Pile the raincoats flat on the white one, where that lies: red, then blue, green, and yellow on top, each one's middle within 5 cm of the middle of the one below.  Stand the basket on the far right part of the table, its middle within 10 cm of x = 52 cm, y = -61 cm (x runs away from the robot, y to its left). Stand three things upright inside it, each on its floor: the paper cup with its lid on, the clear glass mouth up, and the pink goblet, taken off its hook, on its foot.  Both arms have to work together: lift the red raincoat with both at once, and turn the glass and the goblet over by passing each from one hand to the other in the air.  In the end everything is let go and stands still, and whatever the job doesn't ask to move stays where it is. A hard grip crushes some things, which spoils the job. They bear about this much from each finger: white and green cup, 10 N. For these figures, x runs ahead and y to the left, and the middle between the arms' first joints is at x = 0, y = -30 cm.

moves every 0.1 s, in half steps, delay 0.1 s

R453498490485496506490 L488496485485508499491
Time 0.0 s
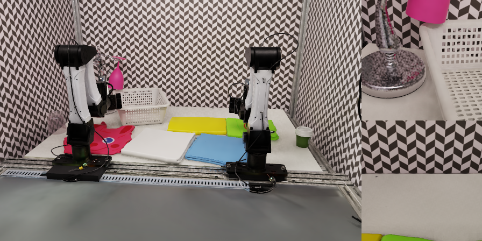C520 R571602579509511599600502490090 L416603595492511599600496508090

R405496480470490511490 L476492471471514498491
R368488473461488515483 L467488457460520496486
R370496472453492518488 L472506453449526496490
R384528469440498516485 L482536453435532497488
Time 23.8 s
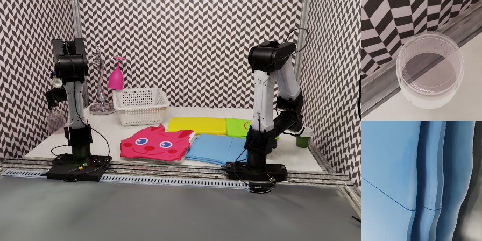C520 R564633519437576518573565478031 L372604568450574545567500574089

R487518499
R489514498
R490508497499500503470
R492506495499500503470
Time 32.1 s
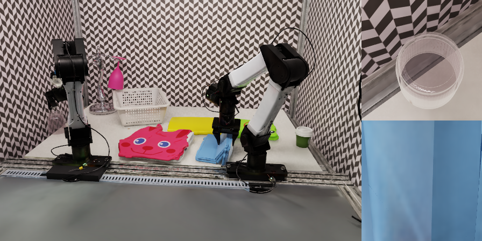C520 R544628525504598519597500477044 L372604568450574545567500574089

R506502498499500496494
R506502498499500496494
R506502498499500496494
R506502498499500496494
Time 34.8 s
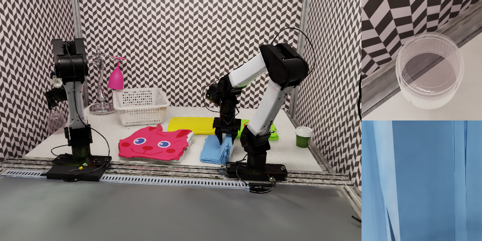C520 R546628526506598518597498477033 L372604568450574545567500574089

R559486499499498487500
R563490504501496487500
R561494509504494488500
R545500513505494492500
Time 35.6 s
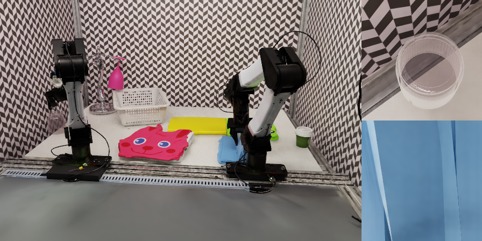C520 R560628524512598514597491478033 L372604568450574545567500574089

R514502514509500495509
R509500518509500496524
R501494525513500499518
R498460529514500503511
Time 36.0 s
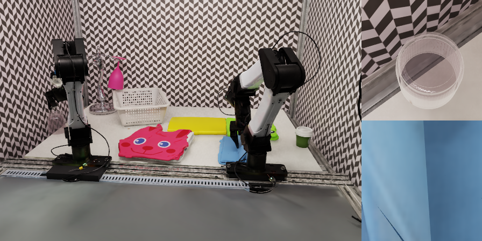C520 R563630520518598509596484479061 L372604568450574545567500574089

R489424538517500506500
R481396546521500509500
R475386548523500509500
R452412544521500509495
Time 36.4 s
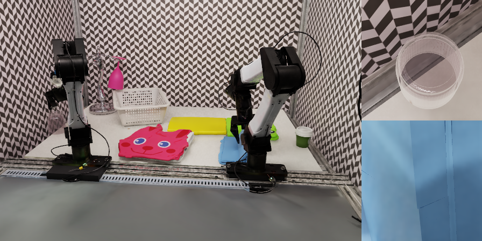C520 R564620522519598510596484479061 L372604568450574545567500574089

R429438540516502509495
R434462536516504509494
R435478542518510514494
R436488546522512519494
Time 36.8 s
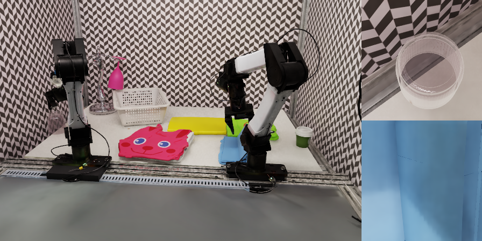C520 R557615522521598508597481483053 L372604568450574545567500574089

R430488552526512522494
R433486555526510522494
R434488557527510526494
R435488559528508528494
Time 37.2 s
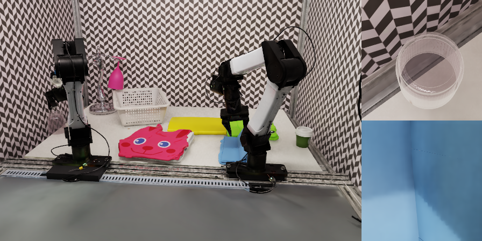C520 R554617522521597507596481481045 L372604568450574545567500574089

R436488556527506531494
R437490554524506529494
R437492549523506528494
R437494549523504528494
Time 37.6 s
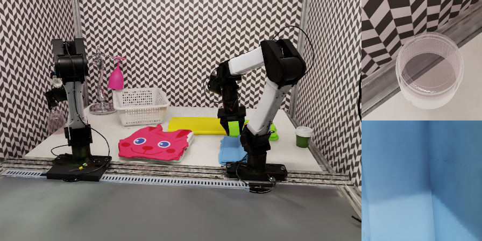C520 R551617524518598509597484480037 L372604568450574545567500574089

R439494547521504528494
R444494543521504526494
R448492539520504525494
R454490537519504523494
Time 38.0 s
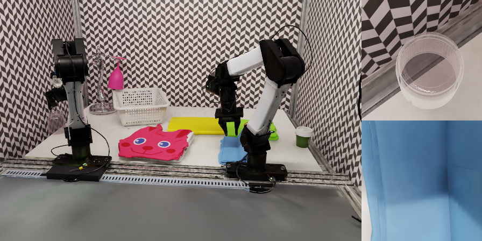C520 R548619525516598511597487479028 L372604568450574545567500574089

R457488538519504523494
R458488537517502523494
R458488535517502521494
R463486533516502520494
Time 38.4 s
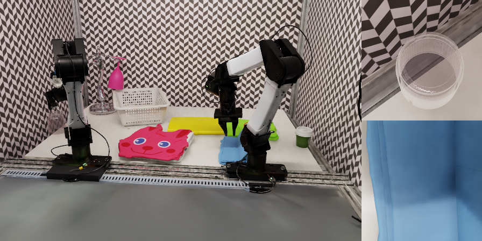C520 R547619526513598512597489478020 L372604568450574545567500574089

R471486530515502516494
R479488525512502510494
R486488518511500507495
R492490514508500503495
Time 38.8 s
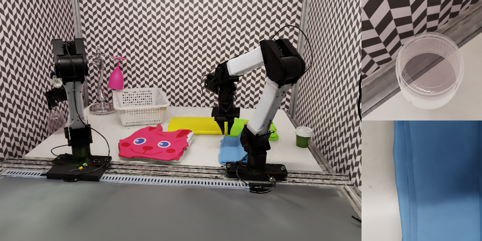C520 R543618529507598517597497477010 L372604568450574545567500574089

R497492508504500500495
R500494504502500499495
hold
hold
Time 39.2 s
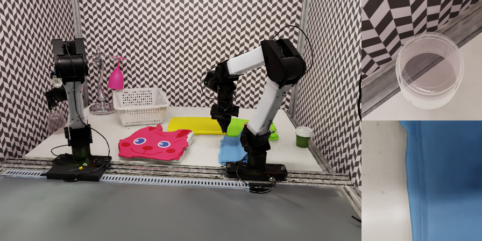C520 R543617530506598519597499477000 L372604568450574545567500574089

R504502499
R504502499
R504502499
R504502499
R504502499
R503502497
R503502497
hold
R508532499
R513560499
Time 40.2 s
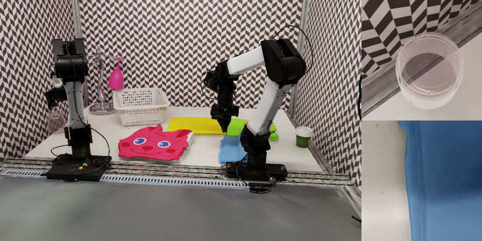C520 R543617530506598519597499477000 L372604568450574545567500574089

R517586500
R517590504
R507568512
R498550518507496506500
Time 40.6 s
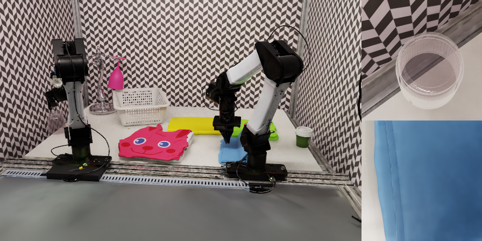C520 R546630528509598515597495476000 L372604568450574546567500574089

R494536517507496506500
R494534513504498505500
R475526507
R458522507
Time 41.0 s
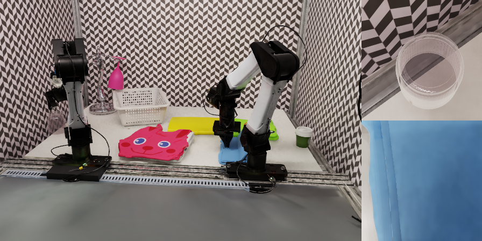C520 R546633530508598518597496477000 L372604568450574546567500574089

R442522509
R430518512501502508500
R429520504498504511500
R412522505498504518500
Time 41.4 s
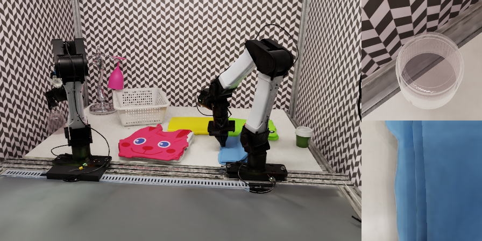C520 R542633532517596520597487478000 L372604568450574546567500574089

R402522507498504524500
R400524506498504529500
R408526505497504531500
R436522501495504526500
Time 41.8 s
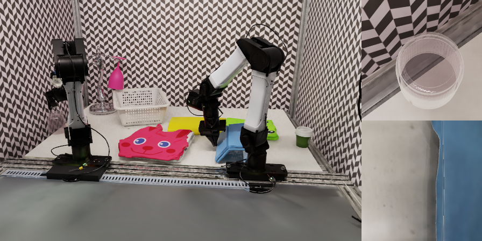C520 R531635533513597520597492479000 L372604568450574546567500574089

R456508504497506516500
R464502505500504511500
R465502505498504507500
R471504502498504505500
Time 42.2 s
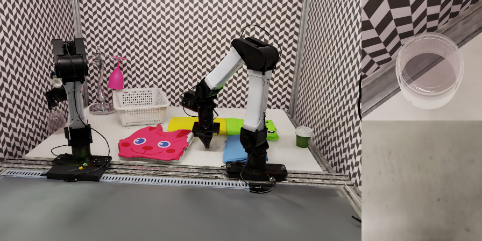C520 R526635533509598519597495478000 L372604568450574546567500574089

R475504501498504505500
R476504498
R482506498
R487506499
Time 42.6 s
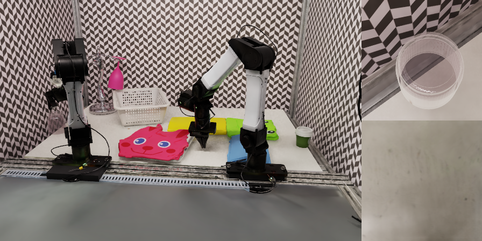C520 R522635534508598520597497478000 L372604568450574546567500574089

R492506497
R494504496
R492504497
R492504497
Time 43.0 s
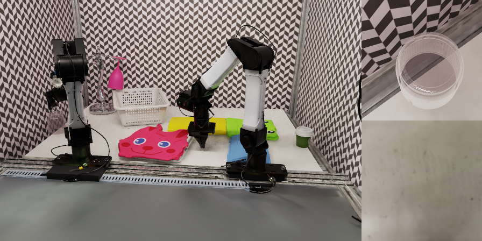C520 R522635534508598519597497477000 L372604568450574546567500574089

R495504498
R496502500
hold
hold
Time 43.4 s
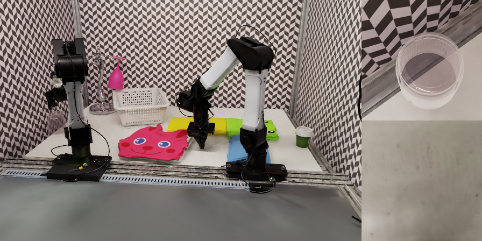C520 R521636533507598518597497477000 L372604568450574546567500574089

hold
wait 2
R508462499 L537480484499504498500
R515422499 L575460467498508494500
R527392503503504503506 L620464457494516485489
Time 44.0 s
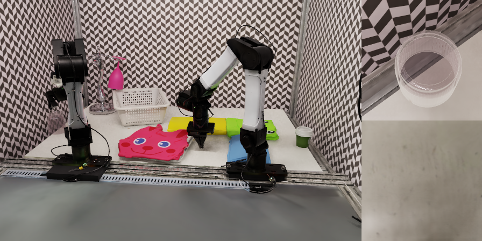C520 R520633534506598519597498477000 L377601568452573548570499571089

R539380502504508505506 L641482449488520479489
R564398506507522506509 L653516440477522472484
R578418509507532508507 L656534432472522470490
R585432515509540514509 L654532431471522468485
